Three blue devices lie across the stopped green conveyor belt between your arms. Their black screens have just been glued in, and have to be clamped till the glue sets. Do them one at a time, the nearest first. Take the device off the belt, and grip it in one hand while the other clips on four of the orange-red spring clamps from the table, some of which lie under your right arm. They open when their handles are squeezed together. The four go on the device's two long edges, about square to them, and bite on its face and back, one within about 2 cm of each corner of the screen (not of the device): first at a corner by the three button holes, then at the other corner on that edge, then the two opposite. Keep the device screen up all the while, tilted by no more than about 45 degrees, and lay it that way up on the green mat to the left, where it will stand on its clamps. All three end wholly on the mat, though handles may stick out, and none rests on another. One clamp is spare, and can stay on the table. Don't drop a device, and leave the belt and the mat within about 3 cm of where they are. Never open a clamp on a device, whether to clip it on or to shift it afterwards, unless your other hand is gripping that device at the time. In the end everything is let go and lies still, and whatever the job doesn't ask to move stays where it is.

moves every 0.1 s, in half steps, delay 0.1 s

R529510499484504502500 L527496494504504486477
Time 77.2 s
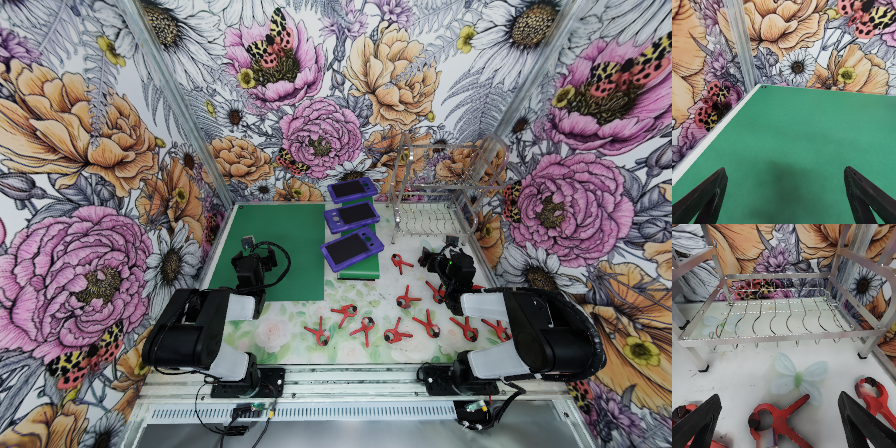C550 R595674367512532594599498488094 L426671365472525593596504528093

R558522496470508505500 L553494488508506471477
R555516499472506505500 L551492487508506471488
R558510496469506506500 L550488484509504465500
R557518489460502507500 L551486482509502458500
R543514492466500507500 L537490483506500466500
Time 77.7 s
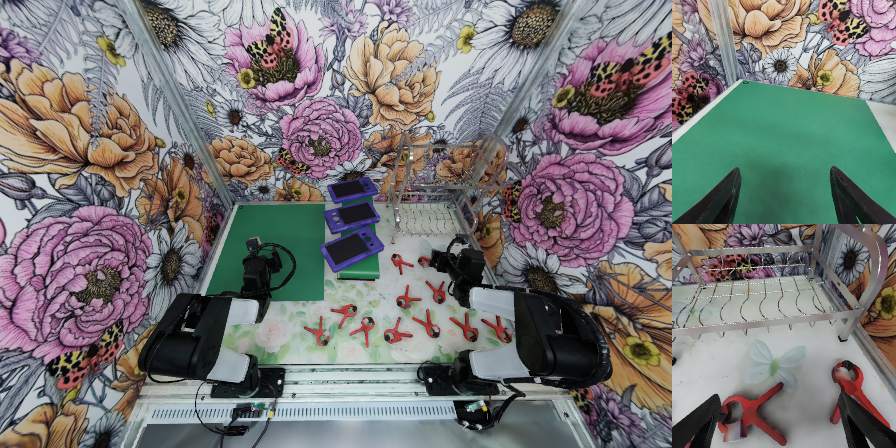C550 R606679366516548586598498482094 L435671363481525595597490522071

R552514485462502508500 L547490481507500462500
R553520477457502510500 L551490478507500457500
R538512481466500507500 L535494480504498465500
R548516475461502510500 L541488480506500461500
R551532467453500513500 L546484478505500457500
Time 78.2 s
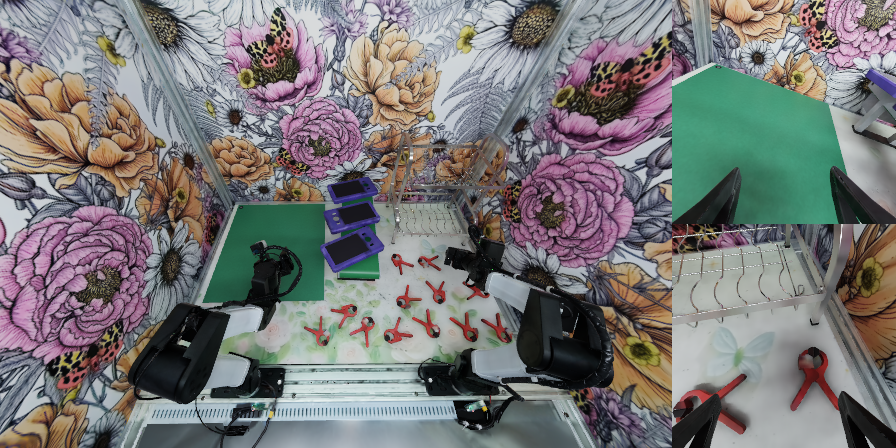C550 R619680364519565574597498476094 L447668360492525597593468516071

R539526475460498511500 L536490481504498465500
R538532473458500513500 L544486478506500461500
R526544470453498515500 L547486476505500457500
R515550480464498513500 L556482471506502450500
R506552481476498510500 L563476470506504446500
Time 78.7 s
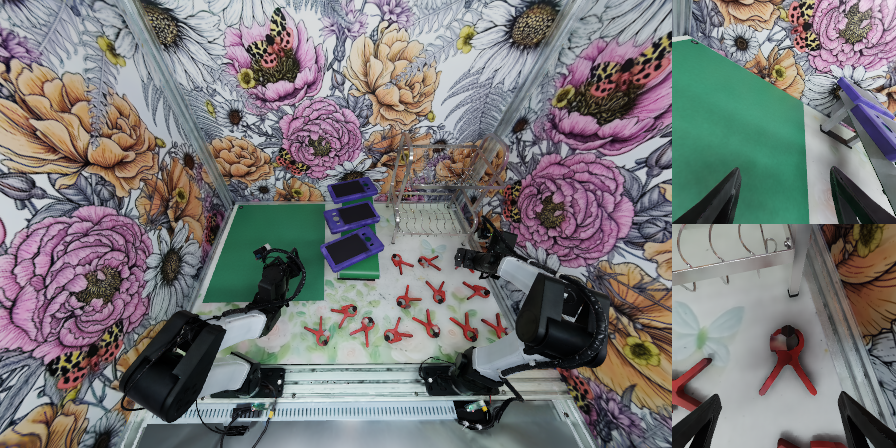C550 R628685360516582555597498474094 L459666356502523597584446511071

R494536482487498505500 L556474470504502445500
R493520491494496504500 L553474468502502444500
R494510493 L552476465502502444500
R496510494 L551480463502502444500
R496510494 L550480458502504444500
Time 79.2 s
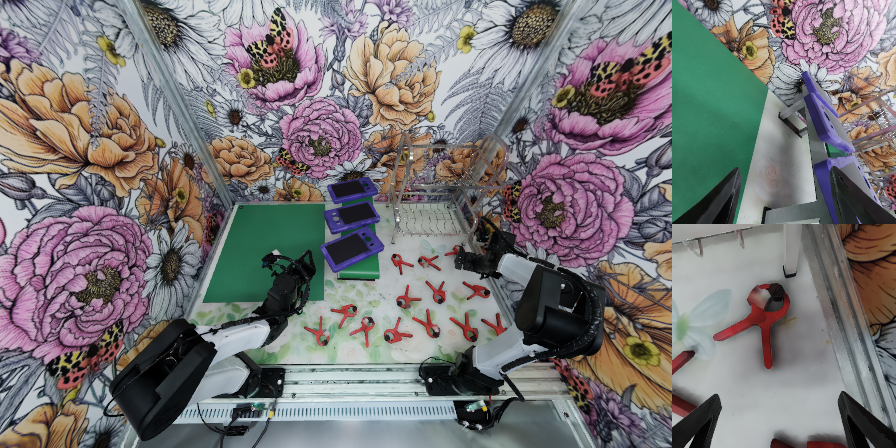C550 R628689359514586549597499475094 L472661351516518597565424503071

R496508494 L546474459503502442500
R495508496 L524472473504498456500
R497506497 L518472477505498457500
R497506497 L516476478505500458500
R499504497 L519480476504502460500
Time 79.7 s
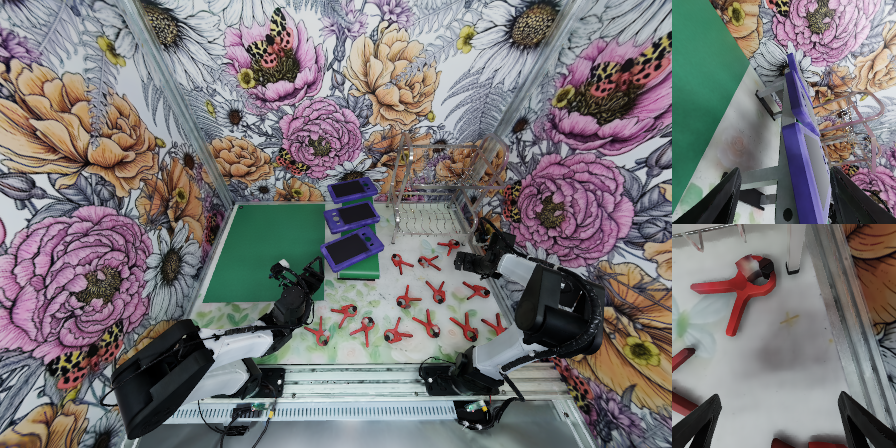C550 R628690358513586549597500476094 L483659342527513596540408501071

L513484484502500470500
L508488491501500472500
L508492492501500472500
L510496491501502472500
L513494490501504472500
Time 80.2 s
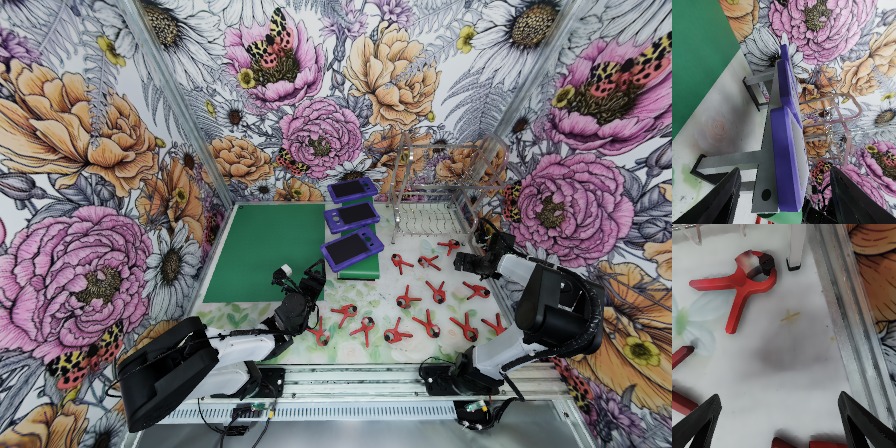C550 R628691358512587548597500476094 L487658339532508595524403500071

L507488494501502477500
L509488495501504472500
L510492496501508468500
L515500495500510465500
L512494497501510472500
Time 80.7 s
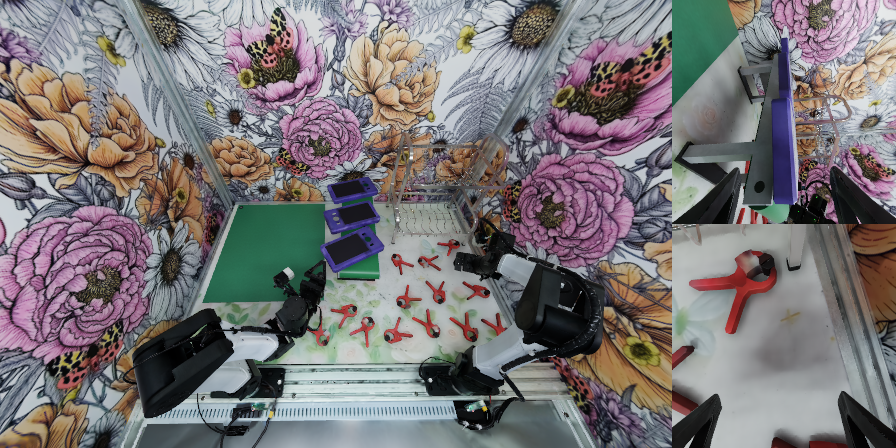C550 R628691358512587548597500476094 L489659339534505594511401501070

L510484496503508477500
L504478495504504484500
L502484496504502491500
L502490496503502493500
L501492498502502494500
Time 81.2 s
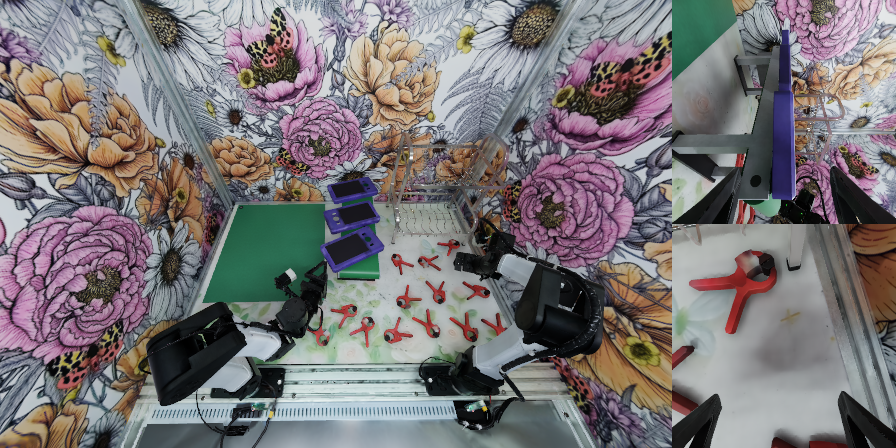C550 R628691358512587548597500476094 L491659338537502593502400501070

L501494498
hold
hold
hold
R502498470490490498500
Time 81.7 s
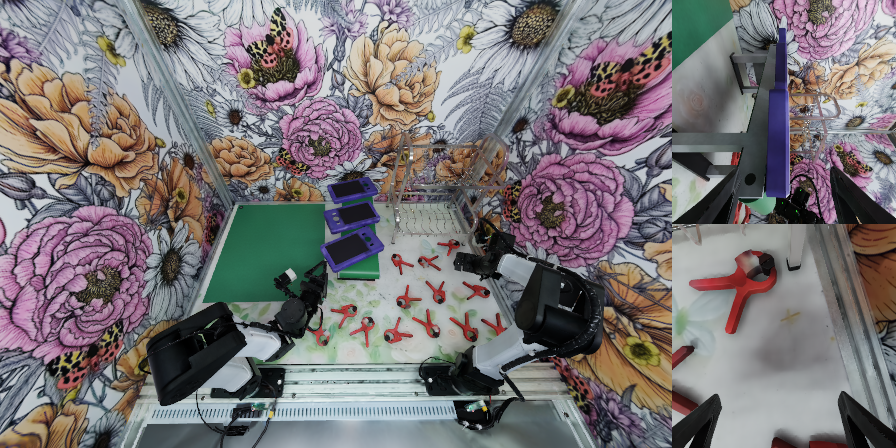C550 R628691358512587548597500476094 L491658338538500592500400500070

R504496439479480498500
R503496442481482498500
R500486433479474498500
R494480426477468497500
R492480442484472497500
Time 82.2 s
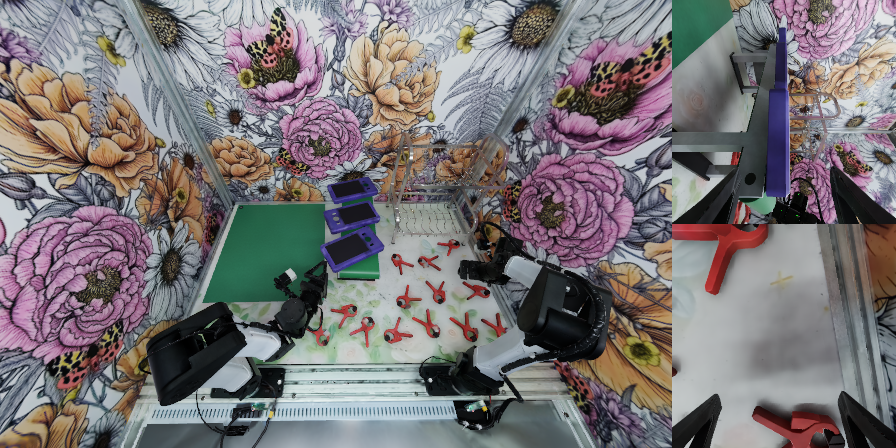C550 R630692348509592538599497484094 L491658338538500592500400500070

R496480433482470497500
R494482426477466497500
R494484437481472498500
R496486429478470500500
R497488420475466498500
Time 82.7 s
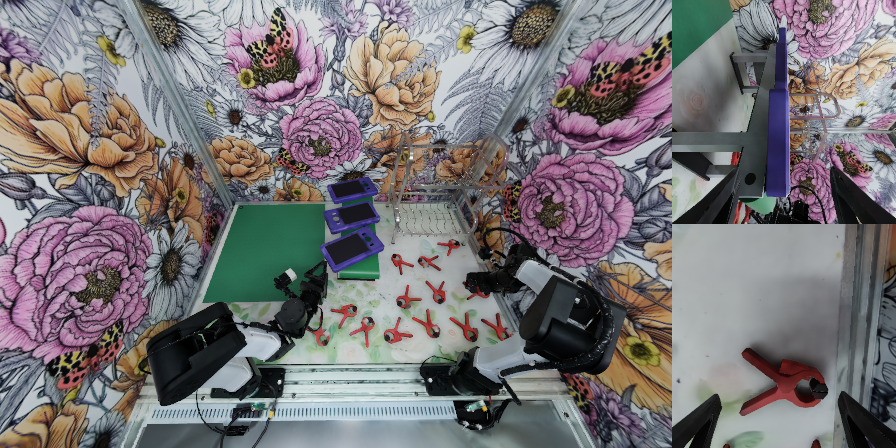C550 R630691336504596526600496500094 L491658338538500592500400500070

R499488436479472498500
R499492435479472498500
R501496437479472498500
R504496434479474498500
R502496449484480497500
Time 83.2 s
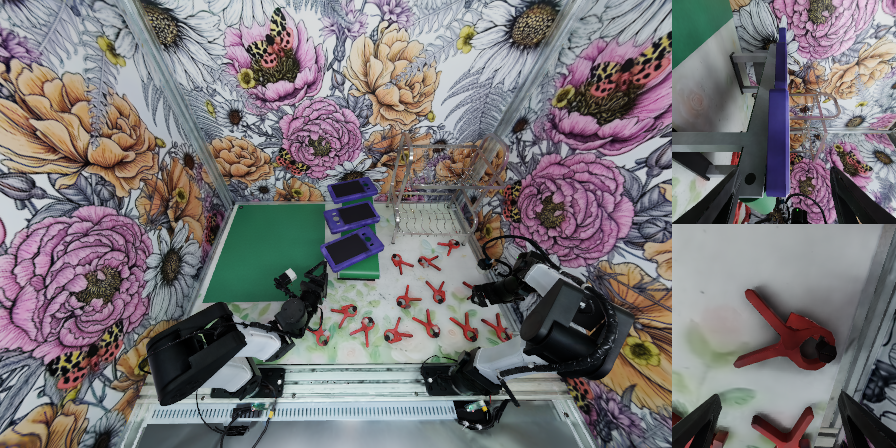C550 R632692324500599514599497516094 L491658338538500592500400500070

R497496455486482498500
R496498459486482498500
R498498458486484498500
R496498459487486499500
R494500463489488500500
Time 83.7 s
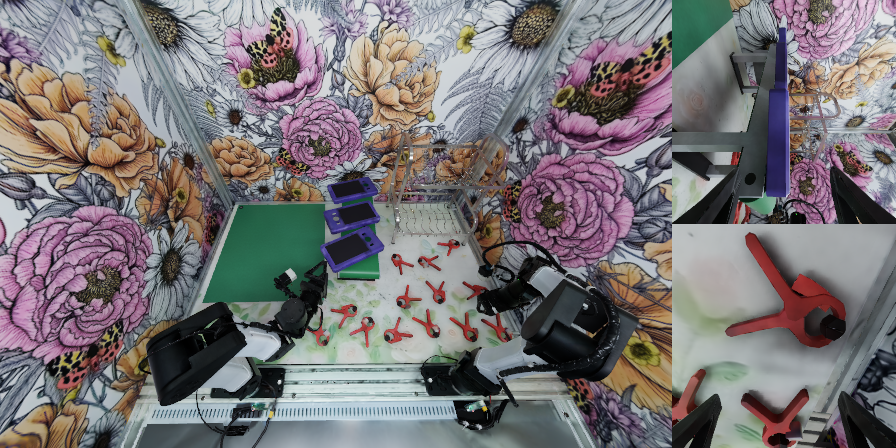C550 R633692318501600507597497526094 L491658338538500592500400500070

R493500465489490500500
R494498467489490500500
R494496467489490500500
R493496471491492501500
R491496475493494501500
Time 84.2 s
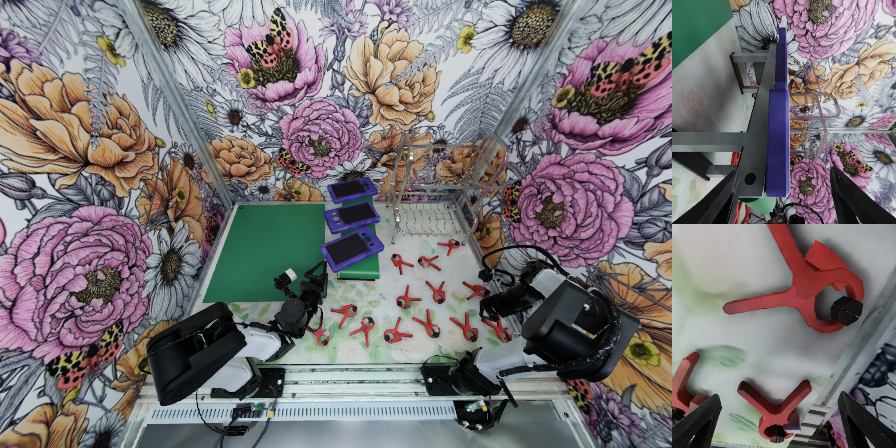C550 R634693314501600503595498531094 L491658338538500592500400500070

R491494481493496501500
R490494483
R491494485
R490492487
R492494488
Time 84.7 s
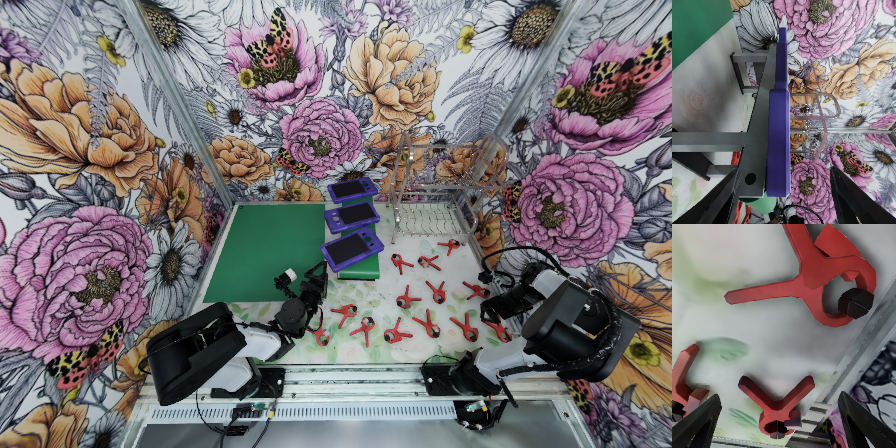C550 R634693313501600501594499533094 L491658338538501592500400500070

R492494492
R495498496
R496500498
hold
hold
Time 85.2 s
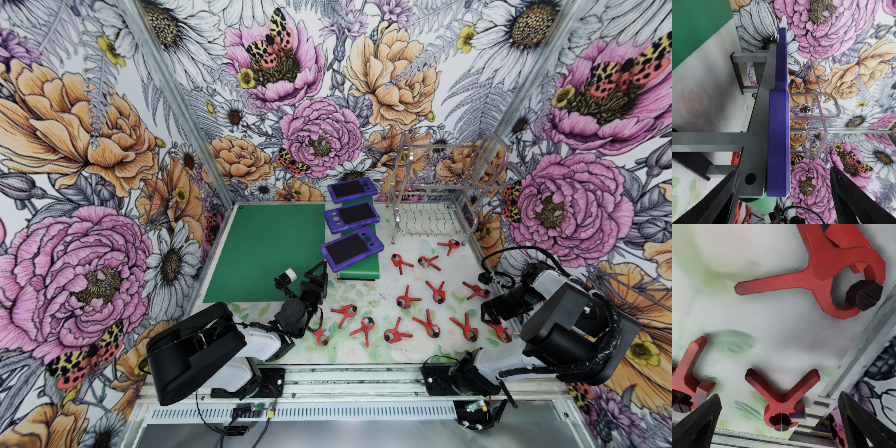C550 R633693312501600500594500533094 L491658338538501592500400500070

hold
R504518502500504500500 L506506522500500500510
R506536502 L512512544503498499510
R507544503 L520508561503498499506
R508546508 L527494564504500495500
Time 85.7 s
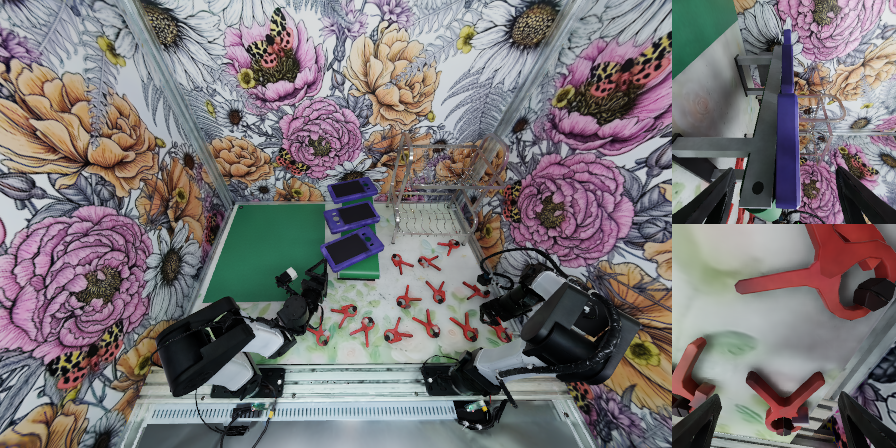C550 R633695311500600499594500533094 L491661341537503593503400502080

R509534510 L527476555508502492500
R511524511503504497500 L525480550507502494500
R509514510503504497500 L519492538503502497495
R508512508 L515498532501502498495
R507510505 L508498521
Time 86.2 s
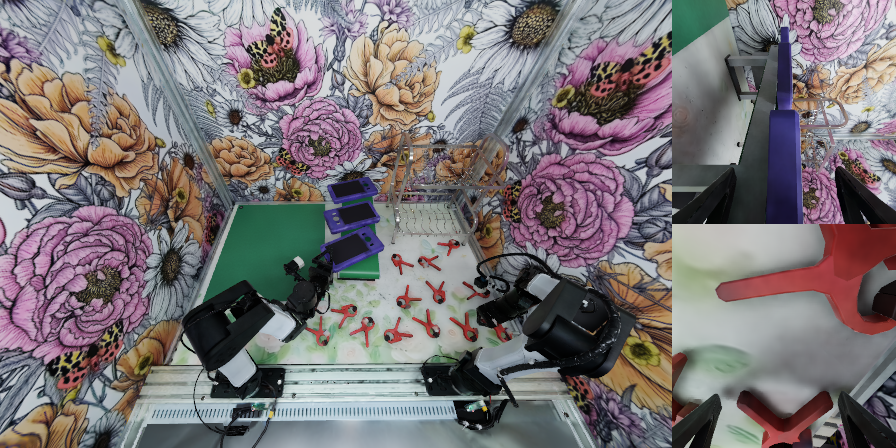C550 R633699311501600499594500533094 L496659351537500593500400500077

R505510504 L506502516
R505508504 L504506510
R503508503 L502506510
R503508503500504500460 L502504510500500500460
R503504503500502500460 L502504510500500500460
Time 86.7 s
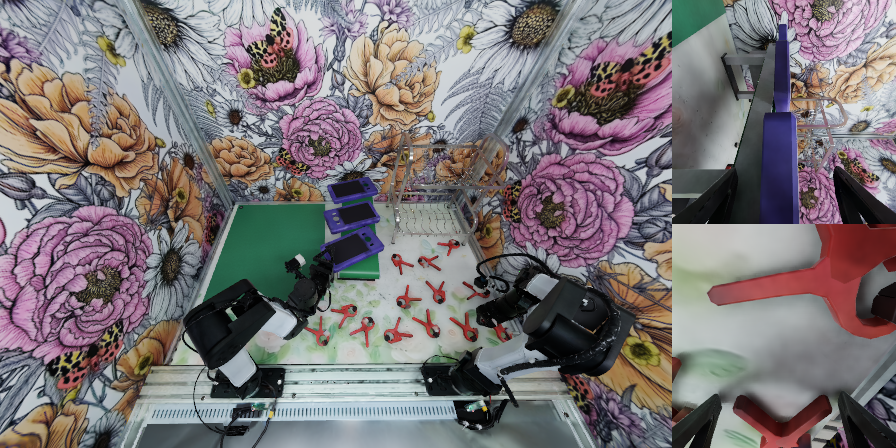C550 R633700312501600500595500532084 L496659352538500593500400500066

R502502501502502501460 L501504509500500500460
R500500500500500500460 L500500504501500498464
R500500500500500500460 L499498502501500498474
R500500500500500500472 L500498500501500498480
R500500500500500500483 L500500500501500498480
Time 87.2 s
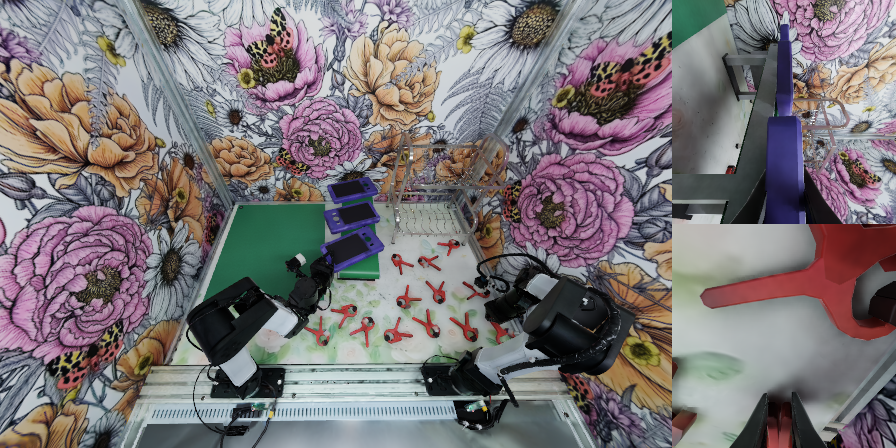C550 R634700312501600500595499532019 L497659353538500593500400500022

R500500500500500500483 L500498500501500498480
R500500500500500500483
R500480500 L500486500
R500458500 L500474500
R483434510508486497490 L500452500
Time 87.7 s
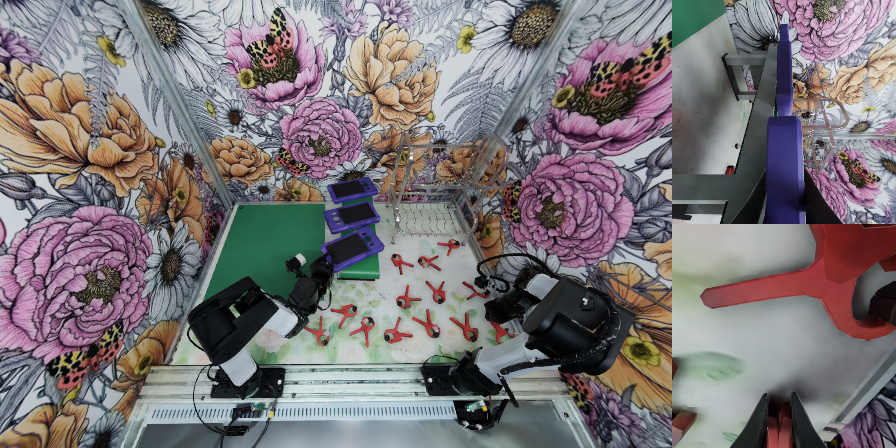C550 R633700312500600499595500531018 L497659353538500593500400500022

R467412521518472493490 L500430500
R447402528525460491490 L501416513505516498490
R428408532527450494490 L502408527509532495490
R415426527525450498490 L501422539508542497490
R412440523522454500490 L512434538507550499490
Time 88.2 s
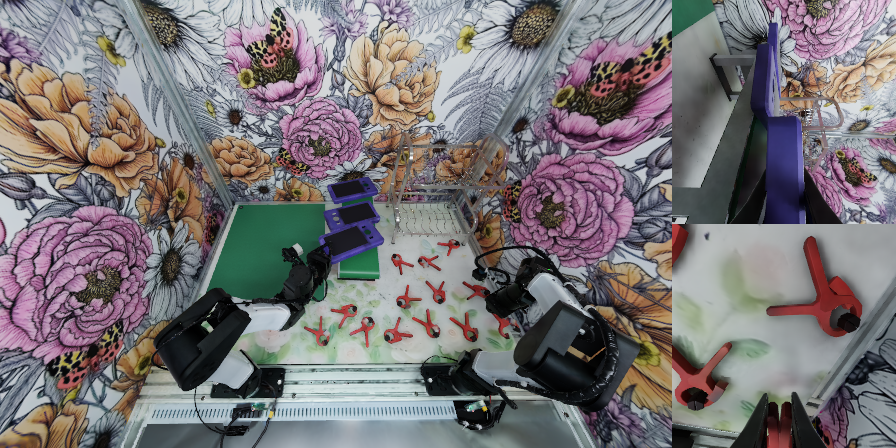C550 R627685316506599512588489546018 L494650357543502590501400502022

R421456517517462501490 L525444524507550499490
R419462516516464503490 L527440518508552497490
R416464519517464501490 L524444519508552497490
R420464518519466502490 L519448521508548497490
R418464519521466502490 L514446523508548497490
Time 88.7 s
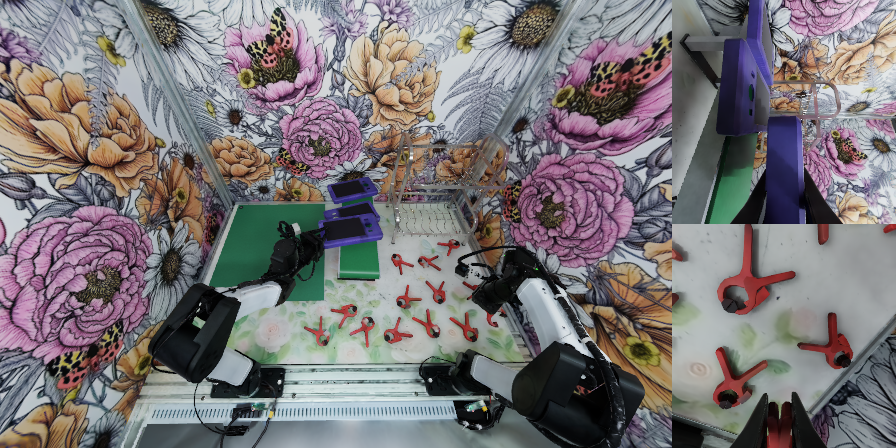C550 R612677320503597524574481565018 L493644367563503578501400503022

R416464519521468502490 L511444520510550498490
R418468519518470503490 L510444517510548498490
R417466521520470504490 L506446516510548498490
R417464521520472504490 L505448513507550499490
R423464522523474503490 L502452510507546499490
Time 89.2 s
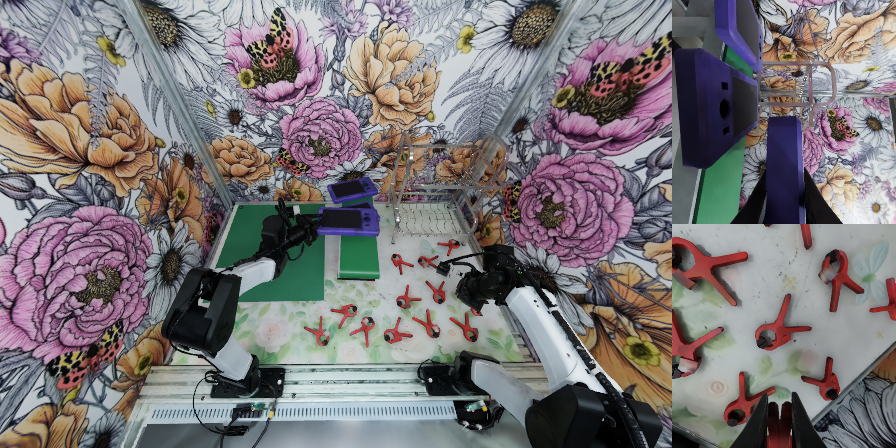C550 R597672324497594534558474577018 L492639376580502560501400502022

R423458524524474504490 L498454510505546498490
R423454528527472503490 L496456509504548500490
R429454529527474503490 L496460509503544499490
R428448532530474502490 L499470497503532499490
R427440534533474503490 L506480485500520500490
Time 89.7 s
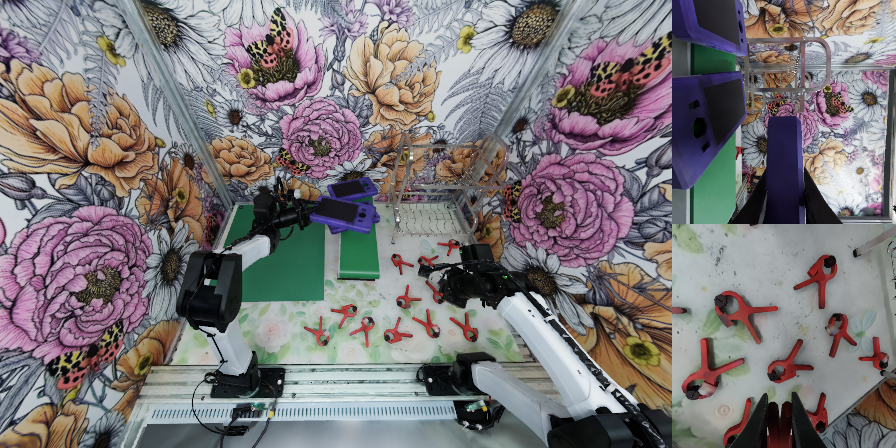C550 R581668326488591540541468585018 L489632382592500539501400500022

R429438535533476503490 L510486482500512500490
R428430537537476505490 L509484489503508499490
R422426536539476506490 L508480492
R425428533538476507490 L507480494
R423424528540476508490 L505480498
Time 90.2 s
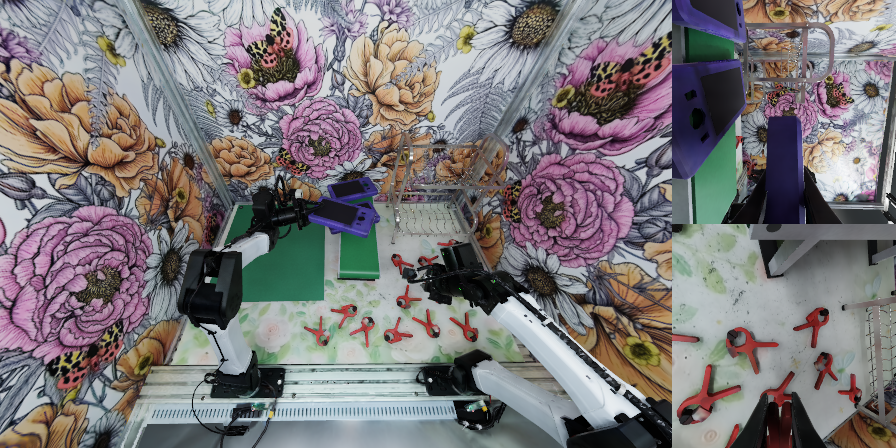C550 R568664328480586546525459588018 L490633381595501533501400502022

R419422527541476511490 L505482498
R423422524539478510490 L503486497
R420420520540476513490 L501492498
R416418514542476513490 L501494498
R423422513539478515490 L501494498
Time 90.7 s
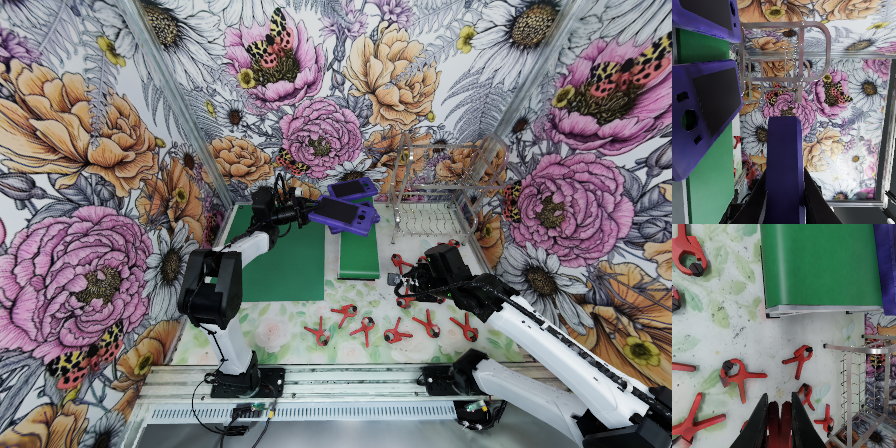C550 R552658329469579553508446584018 L490631381595500532500400500022

R421420508541476515490 L501496498
R418418504542476518490
R425424503541476517490
R422424500542474518490
R419426496544474519490
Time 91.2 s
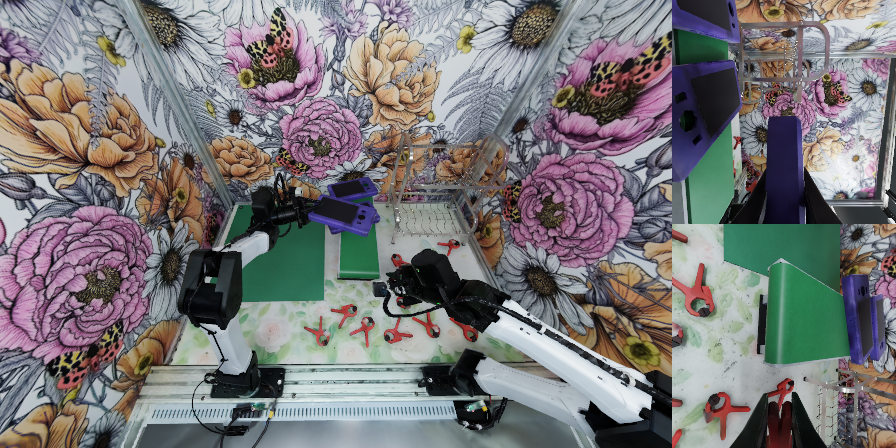C550 R538652326455568557497434575018 L490631381595500532500400499022

R429434494539476516490
R425432492541476517490
R421430492542474520490
R429436494538478518490
R424434494540476519490
